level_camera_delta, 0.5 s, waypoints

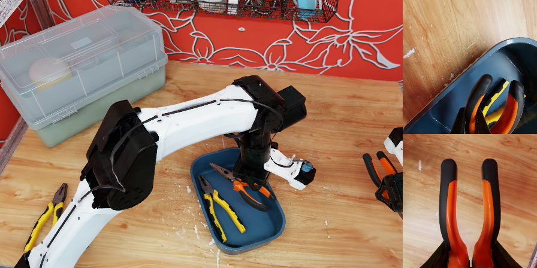R 391 586 322, -7 91 40, 98 -1 20, 46. L 128 631 366, 14 98 -12, -42 -5 -91, 13. Camera 724, 1 78 63, 100 -1 0

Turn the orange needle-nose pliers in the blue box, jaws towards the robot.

R500500500500500500456 L496493498497501500487
